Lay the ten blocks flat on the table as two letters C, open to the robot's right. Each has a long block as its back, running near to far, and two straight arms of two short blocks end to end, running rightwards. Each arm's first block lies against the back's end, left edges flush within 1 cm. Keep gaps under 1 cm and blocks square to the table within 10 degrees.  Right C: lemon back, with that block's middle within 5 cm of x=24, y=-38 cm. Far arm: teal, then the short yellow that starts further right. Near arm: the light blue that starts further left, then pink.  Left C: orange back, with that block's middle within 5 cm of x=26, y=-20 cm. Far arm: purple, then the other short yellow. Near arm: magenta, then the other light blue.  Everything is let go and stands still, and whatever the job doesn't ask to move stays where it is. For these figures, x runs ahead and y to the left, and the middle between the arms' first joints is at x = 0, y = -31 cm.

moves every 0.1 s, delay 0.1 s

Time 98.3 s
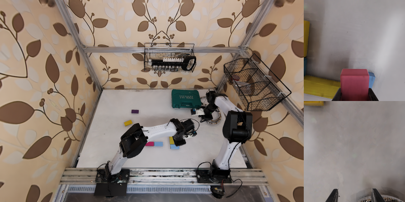C551 R591712371480598500502500600040 L548715328521598505517501401028

L529505489498514502490
L531506491499513501490
L522512489499513501490
L512515488498512502490
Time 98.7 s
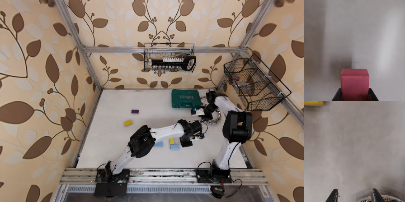C551 R591712371480598500502500600040 L558718326522598503506501400028

L506516493498509502490
L504516496499506500490
L502512497499503500490
L500510497
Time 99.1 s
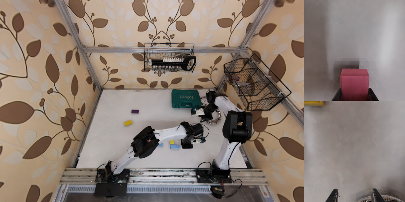C551 R591712371480598500502500600040 L558723325519598500500501400028

L499509497
L497511497
L498507498
L498501498
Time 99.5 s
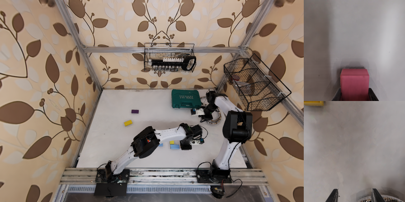C551 R591712371480598500502500600040 L557726325518598500500500400028

L495499498
L492498498
L493498497
L493498496
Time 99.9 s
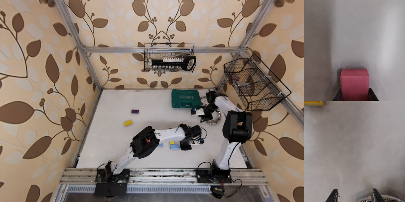C551 R591712371480598500502500600040 L557726325521598501499501400029

L493498497
L493498497
L493498497
L493498496
L493498497
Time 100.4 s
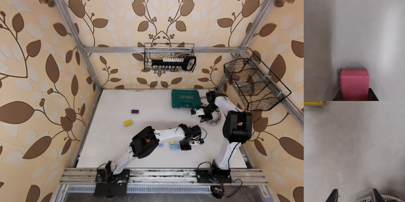C551 R591712371480598500502500600040 L557726324521598500498501400029

L495498498
L497498499
L498498500
L499497500
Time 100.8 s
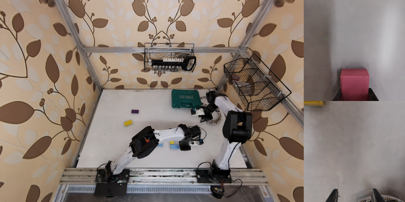C551 R591712371480598500502500600040 L556726324521598500498500400029

L499498500
L499498501
L500498501
L501498501
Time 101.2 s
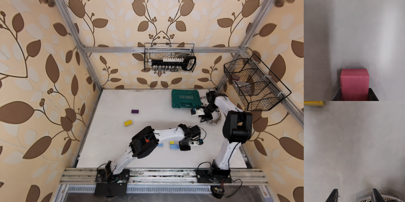C551 R591712371480598500502500600040 L556726323520598499498499400029

L501498502
L502498502
L502498502
L502498501501500499514
L502498501501500499514
L502498501501500499512
L502498502
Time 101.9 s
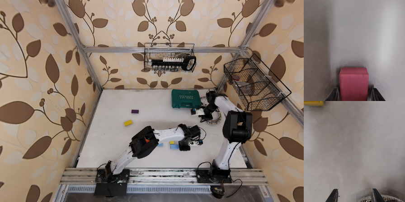C551 R591712371480598500502500600040 L555727323519598499498499400041

L502498502
L502498502
L503486502
L503475502
L502464503
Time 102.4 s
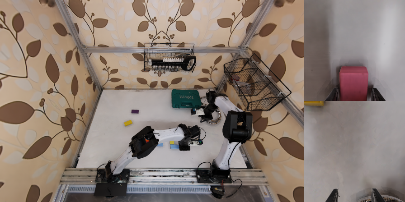C551 R591712371480598500502500600040 L555726323519598499498499400041

L502457504
L490465512501500501500
L477477519500500503500
L466490525499501505500
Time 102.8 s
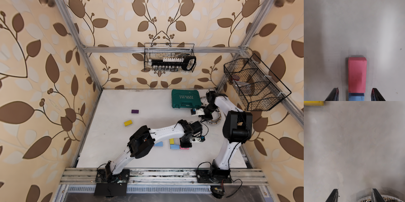C551 R591712371480598500502500600040 L554714326521598500498500400041

L462497528499501506500
L462500525499502506500
L464501523499503505500
L465501522499503504500
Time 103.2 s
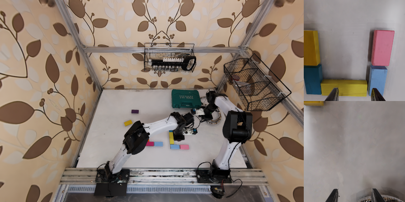C551 R591712371480598500502500600040 L542712337517599500500500400041

L464501524499503503500
L476501516499503502500
L476501516499503502500
L475502516499504502500
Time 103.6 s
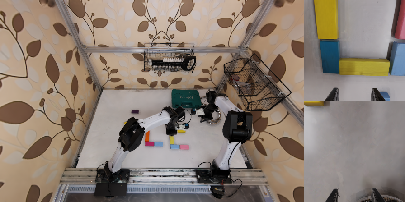C551 R591712371480598500502500600040 L532712345515599501500501400041

L469502520499503503500
L476501516499502502500
L476502517499503502505
L474503516498504503505
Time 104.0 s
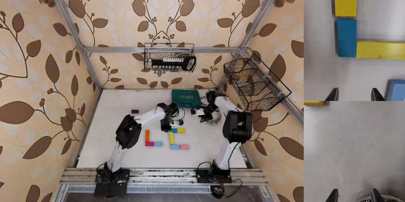C551 R591712371480598500502500600040 L524712352513599501500501400042

L468504520498503504500
L474503515498502503500
L474504516498502503500
L474505516498503503500
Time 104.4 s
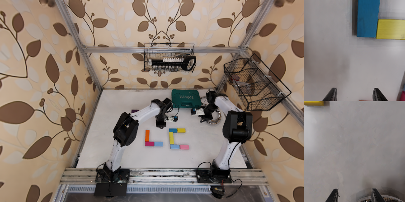C551 R591712371480598500502500600040 L516712359512599501500501400045

L469505521498503504500
L476505516498503503500
L475506518498503503500
L476507520498503503500
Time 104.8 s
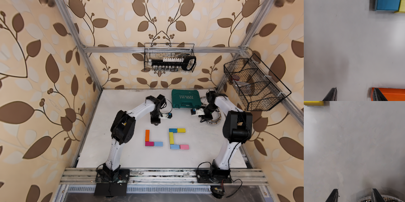C551 R591712371480598500502500600040 L507712366510599501500501400045

L472508525498503504500
L478510519498502504500
L476516518496502505500
L474519517495503505500
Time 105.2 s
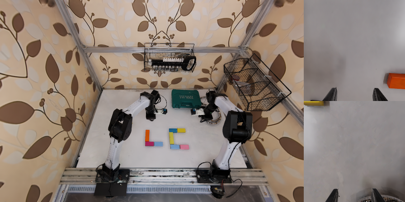C551 R591712371480598500502500600040 L498710374510599504500504400045

L470520523495503505500
L476518517495502504500
L475518518495502504505
L475519517495503504505
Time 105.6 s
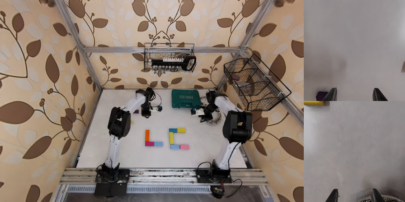C551 R591712371480598500502500600040 L489711381507600504500504400046

L471520522495503504500
L476520515495503504500
L474520516495502505500
L477520514494503504500
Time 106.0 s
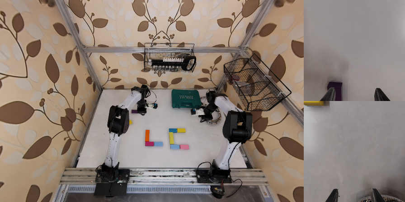C551 R591712371480598500502500600040 L480713389505600504499504400050

L477520517495503504500
L476522514494502504500
L482521506493502503500
L488520503493502503500
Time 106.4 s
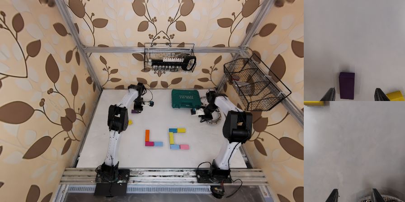C551 R591712371480598500502500600040 L474713396503600505498505400050

L491520502494502503500
L491521503494502503500
L490522502494501503500
L490522502494501502500
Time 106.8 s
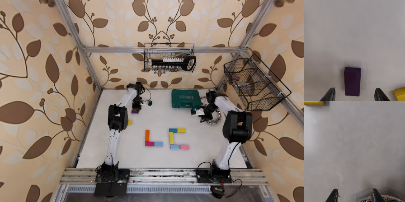C551 R591712371480598500502500600040 L471714398502600505496505400050

L492521500494501502500
L493520501494501502500
L494520501494500502500
L495521499494500502500
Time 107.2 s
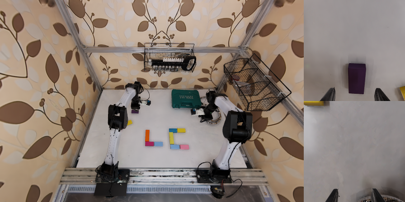C551 R591712371480598500502500600040 L468715400501600505496505400050

L496521496494500502500
L498520495494501502500
L499520495494501501500
L499519495494500501500
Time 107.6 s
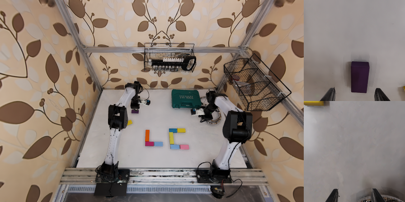C551 R591712371480598500502500600040 L467715401501600505496505400050

L499519495494500501500
L499517495494500501500
L500510497496500500500
L500502499
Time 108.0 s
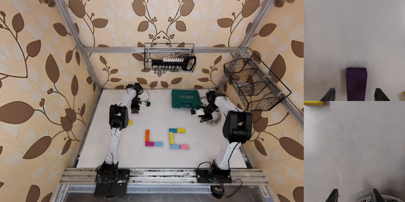C551 R591712371480598500502500600040 L467720400499600500496500400050

L501497500
L501497500
L501497500
L502497500
L501497500
L501497500
L501497500
L501497501
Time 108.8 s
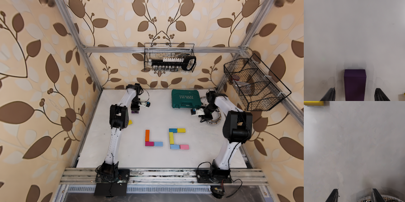C551 R591712371480598500502500600040 L467721399500600499496499400050

L501497500
L500503500
L500507501
L500510501
L500511501
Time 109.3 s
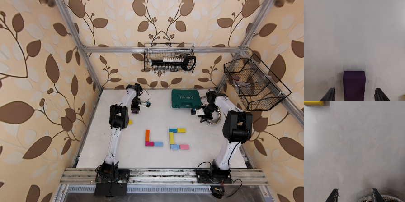C551 R591712371480598500502500600040 L467722399500600498496498400050

L500511502
L499511502
L500509503
L500509502
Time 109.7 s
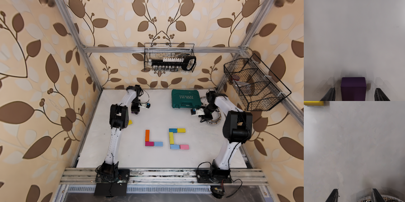C551 R591712371480598500502500600040 L467725399500600498496498400050

L500506502
L500503502
L500501502
hold
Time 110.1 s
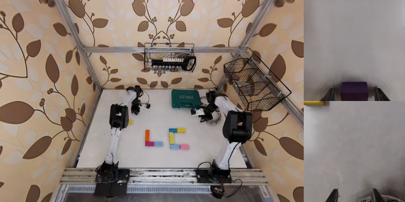C551 R591712371480598500502500600040 L467727399500600498496498400050

hold
hold
hold
hold
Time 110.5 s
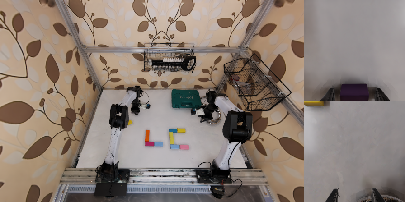C551 R591712371480598500502500600040 L467727399500600498496498400050

hold
L500499501501500501460
L500499501501500501460
L500499500500500501469
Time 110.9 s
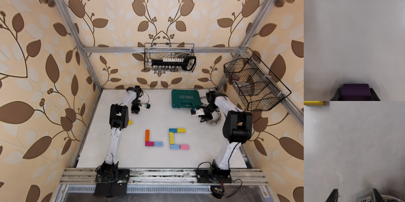C551 R591712371480598500502500600040 L467727400500600499496499400029

L499499499500500501473
L499499499500500501473
L499499499500500501473
L500487499
L500476499
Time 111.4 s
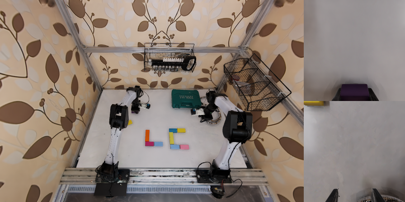C551 R591712371480598500502500600040 L467727399500600499496499400029

L501464499
L502457500
L510464488
L518474475
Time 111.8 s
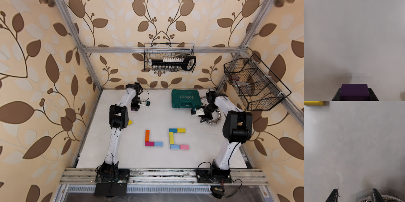C551 R591712371480598500502500600040 L467716401501600502496502400029

L525487464496499501490
L534493463
L533496470
L533499475502497499490
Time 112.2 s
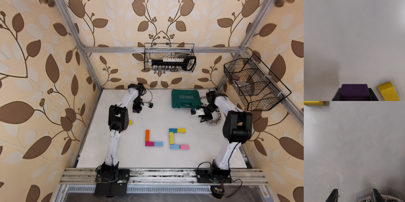C551 R591712371480598500502500600040 L474713390499600497494497400029

L532501477503496499490
L532501477503496499490
L535502476503496498490
L535503475503496498490
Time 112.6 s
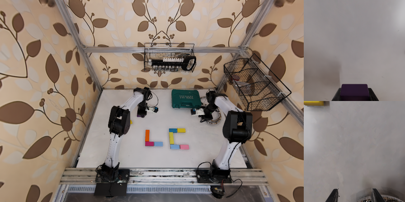C551 R591712371480598500502500600040 L483713380499600497495496400029

L533504476503496498490
L534507476503496498490
L534509476503496498490
L527509483503496498490
